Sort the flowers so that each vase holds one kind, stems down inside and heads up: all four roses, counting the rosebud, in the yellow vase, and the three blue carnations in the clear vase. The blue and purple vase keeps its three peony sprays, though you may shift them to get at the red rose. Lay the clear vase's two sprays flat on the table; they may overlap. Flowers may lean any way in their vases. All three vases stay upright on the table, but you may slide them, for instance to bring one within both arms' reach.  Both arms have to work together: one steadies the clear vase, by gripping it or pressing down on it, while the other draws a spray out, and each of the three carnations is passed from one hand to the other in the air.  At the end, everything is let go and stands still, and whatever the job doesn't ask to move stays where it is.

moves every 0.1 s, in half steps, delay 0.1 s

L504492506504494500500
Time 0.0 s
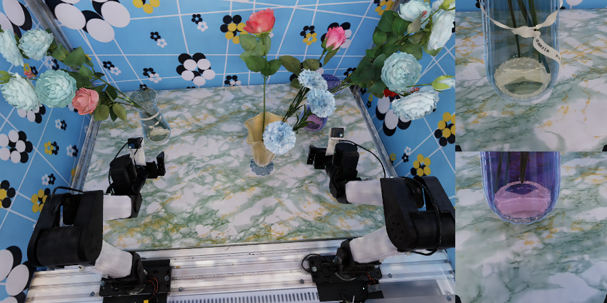C558 R583697374506546588600500493093 L430685368504537593600497497093

L505484510508488502500
L511468523518476505500
L514452533528466506500
L511434545536452506500
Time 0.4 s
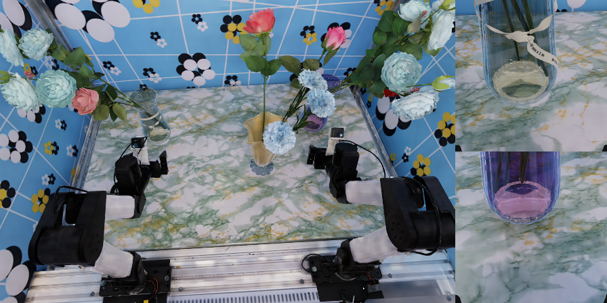C558 R583697374506546588600500493093 L433684369500535593600500500093

L503416552544442506500
L495402556550438507500
L489404549550436505500
L482418537544442502500
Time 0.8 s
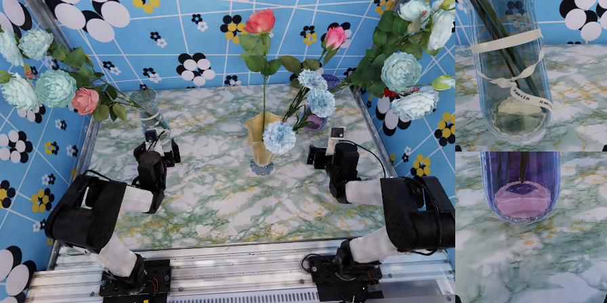C558 R583697374506546588600500493093 L439677376480520596598505520093

L482430527538448502500
L481444515528460502500
L485458509522470501500
L488470503514480501500
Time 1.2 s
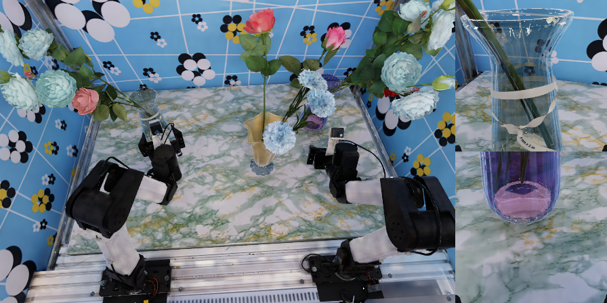C558 R583697374506546588600500493093 L439669381460504591591502540093

L492482502510488501500
L496488502506494500500
L500492504
L502494504
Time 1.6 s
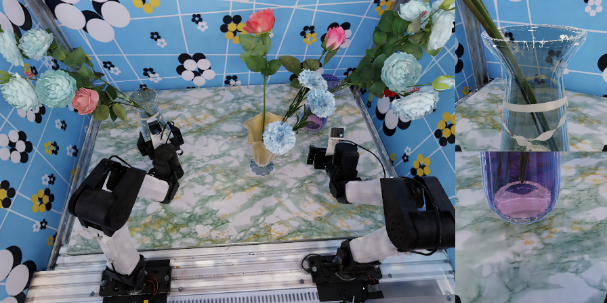C558 R583697374506546588600500493093 L437666381454500589589501546093

L502496504
L502496504
L502496504
L502498502
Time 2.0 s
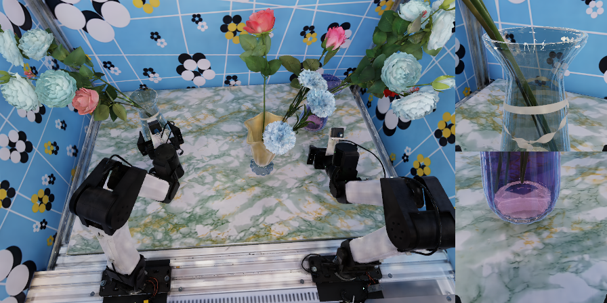C558 R583697374506546588600500493093 L437666381454499589589500546093

hold
hold
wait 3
L493500516
L486500533
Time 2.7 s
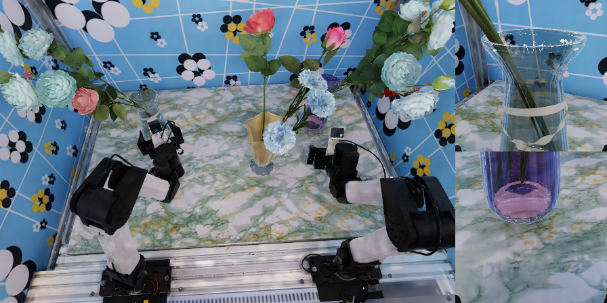C558 R583697374506546588600500493093 L438665381454499589589500546093

L475500557
L464502570
L464508572494502502500
L472514569492506502500
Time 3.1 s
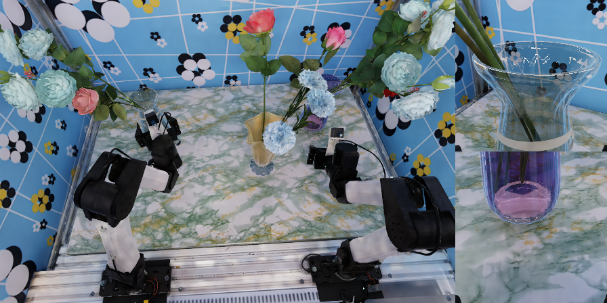C558 R583697374506546588600500493093 L433663390451497587587498549093

L481516559492508502500
L483518551492508502500
L486518539492506502500
L490516529492506500500
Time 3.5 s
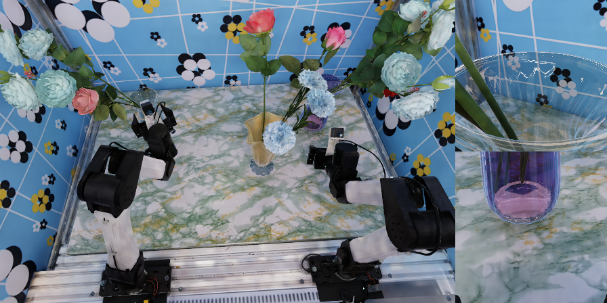C558 R583697374506546588600500493093 L429664399452497587588498548093

L495514518494504500500
L497512510494504500500
L498514506494504500500
L498512504494504500500
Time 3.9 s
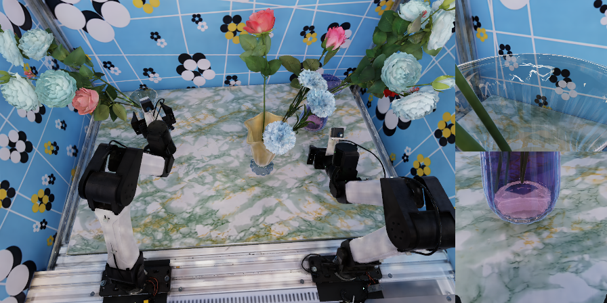C558 R583697374506546588600500493093 L429664401452497588588499548093

L496512504
L496510504
L496508502
L498506502
